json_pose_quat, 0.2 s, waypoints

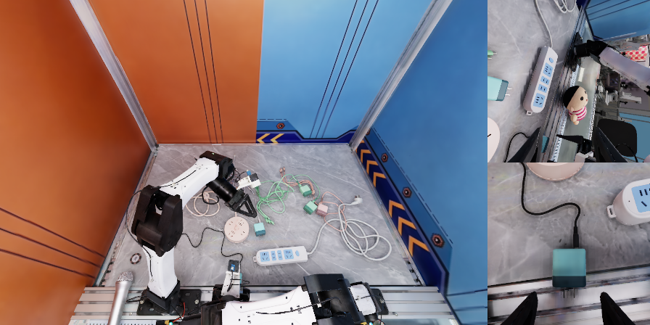R 29 93 54, 51 -8 -85, -13 -99 2, 62. L 232 34 185, -49 -74 -46, -46 -23 86, 51. Camera -57 57 793, 65 0 -76, 0 -100 0
{"right": {"position": [0.029, 0.093, 0.054], "rotation": [0.025, 0.961, -0.060, 0.269], "gripper": 0.062}, "left": {"position": [0.232, 0.034, 0.185], "rotation": [0.510, 0.781, -0.350, -0.086], "gripper": 0.051}}

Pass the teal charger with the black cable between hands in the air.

{"right": {"position": [0.042, 0.092, 0.036], "rotation": [0.022, 0.962, -0.059, 0.266]}, "left": {"gripper": 0.050}}
